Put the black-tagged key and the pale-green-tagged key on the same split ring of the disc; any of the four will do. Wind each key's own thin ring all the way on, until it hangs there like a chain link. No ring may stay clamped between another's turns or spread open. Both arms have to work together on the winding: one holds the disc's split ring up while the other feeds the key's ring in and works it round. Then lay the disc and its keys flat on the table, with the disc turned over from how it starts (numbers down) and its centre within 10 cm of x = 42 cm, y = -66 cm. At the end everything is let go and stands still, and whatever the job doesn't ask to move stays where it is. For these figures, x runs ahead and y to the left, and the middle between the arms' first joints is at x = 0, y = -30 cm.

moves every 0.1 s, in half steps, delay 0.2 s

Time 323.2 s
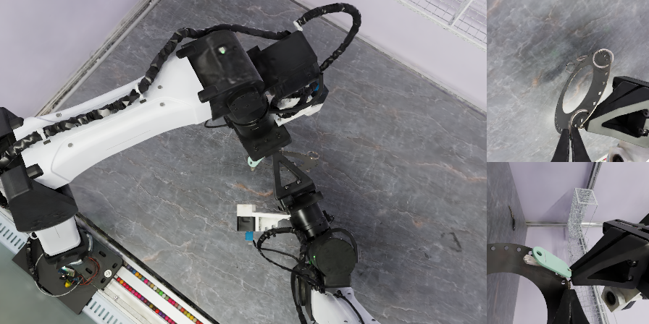C574 R516654295457483589503402482002 L512651299525597495544485411001

L502500489
L502500489
L502500489
L502500489
L502500489
L502500489
L502500489
L500500490
L501500492
L501500492
L501502492
L501502492
L501502492
L500502493
L501502494
L501502494
L501502494
L501502494
L501502494
L501502494
L501500494
L501500494
L502500496
L502500496
L504498512
L504498519505496496499
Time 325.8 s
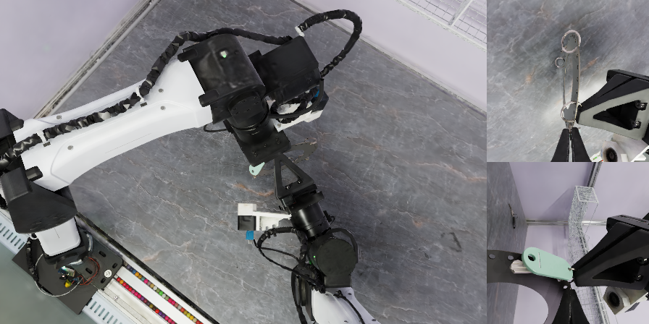C574 R516654296458483589503402482002 L511651295524597492542482411002

L504498519505496496499
L504498519505496496499
L503496518505496496499
L505492516505496496499
L503490515505496496499
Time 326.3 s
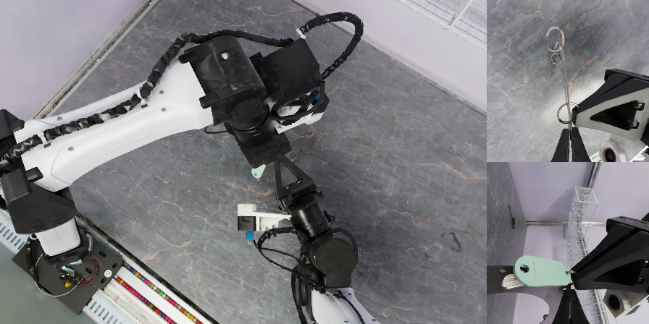C574 R516654295458483589503402482002 L511651295524597491542481411002

L505488514506498498499
L505486514506498498499
L505482514508498497499
L505484514506498498499
L505486514506496498499
L505486514506498498499
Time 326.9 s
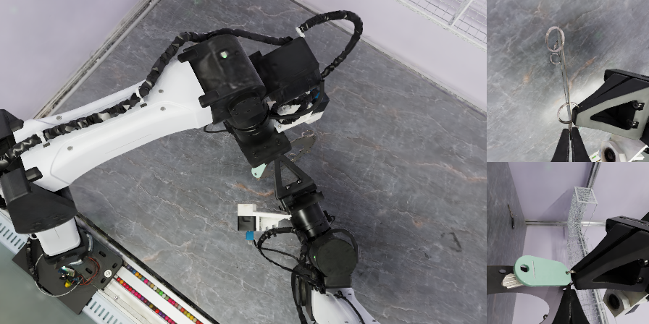C574 R516653295458482589503402482002 L511651295524597491542481411002

R498506501 L505488514506498498499
R498504501 L505488514506498498499
R498506501 L507492512506498498499
R498508501 L505498511504498499499
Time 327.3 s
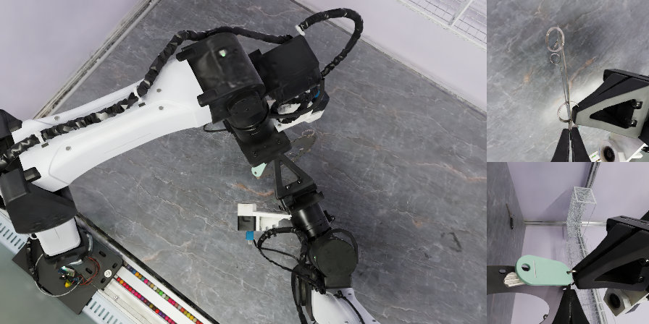C574 R516653295458482589503402481001 L511650295524597491542481411002

R500506500 L500504510
L496510508504498505499
R506500501 L491512509505498506499
R510498503 L489514508503498508499
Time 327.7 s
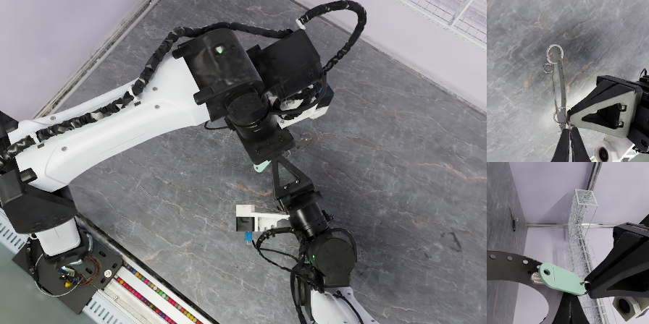C574 R515654295456483588503402482001 L513647295528596491541480411001

R511498502 L488514507503496508499
R511498502 L488514507503498508499
R508498501 L488512504503498508499
R506498501 L490510503500498507499
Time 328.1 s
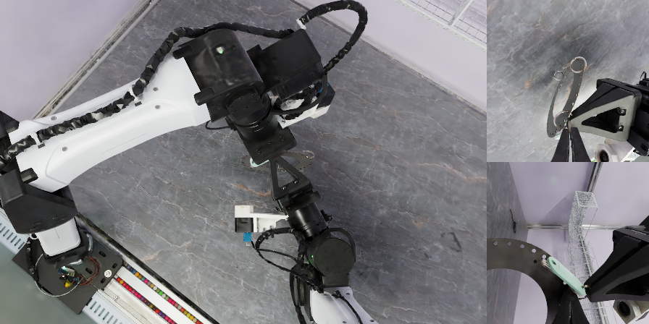C574 R514654295455483588503402483001 L514648296528596493541481411001

R506498501 L493508500
R506498501 L493506498
R506498501 L496502498
R506498501 L496500498
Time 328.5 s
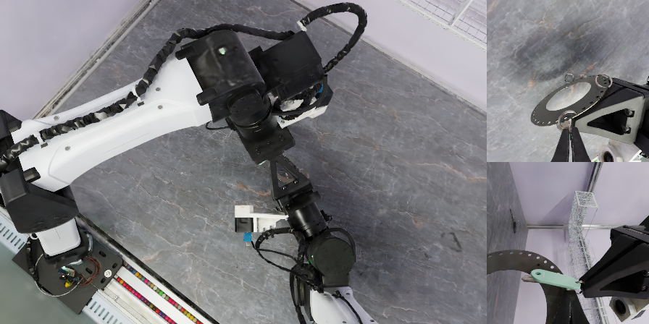C574 R514654295455483588503402483001 L513649297526596494542483411001

R506498501 L496500498
R506498501 L496500498
R504498499
R506498501
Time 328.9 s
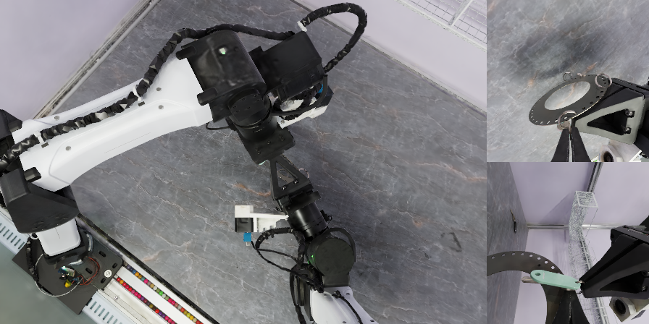C574 R514654295455483588503402483001 L513649297526596494543483411001

R504498499
R503498500
R503498500
R503498500
R503498500
R503498500
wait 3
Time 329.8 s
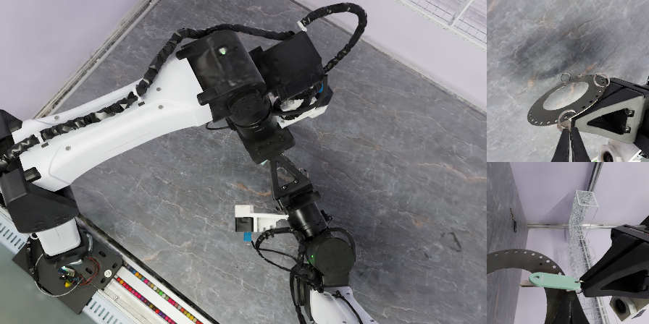C574 R514654295456483588503402483001 L513649297526596494543483411001

hold
hold
R499496498
R492498496 L505498504
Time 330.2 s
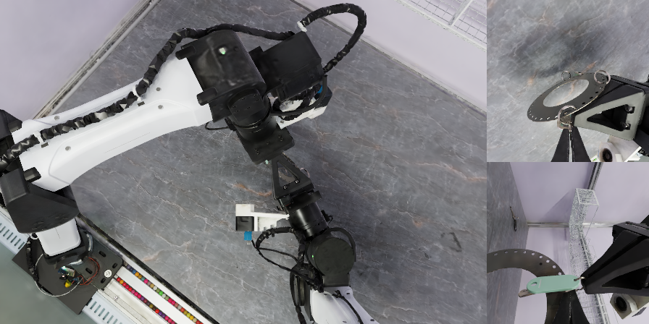C574 R515654296457483589503402483001 L512649296525597493543483411001

R488506497 L509494506502500493499
R489510498496496498499 L509494506504500492499
R489512498496496498499 L511494505502500493499
R492512499494496499499 L508494504504500495499
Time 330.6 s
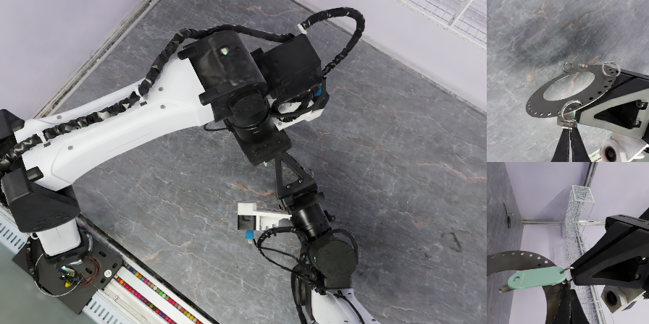C574 R516652296459480589503402480001 L511650296523597492543483412001

R493512500494496499499 L507494502
R493512500494496499499 L505494504
R493512500494496499499 L505494504
R494510499 L505492504
